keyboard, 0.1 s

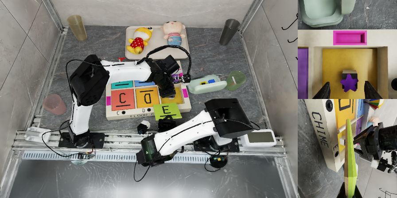R 87 705 268, 17 48 86, -6 -87 50, 8. L 114 770 433, 44 90 7, 12 2 -99, 44. Camera 840, 0 89 45, 100 -1 0

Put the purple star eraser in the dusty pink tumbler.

R> x8 L> f1 s1
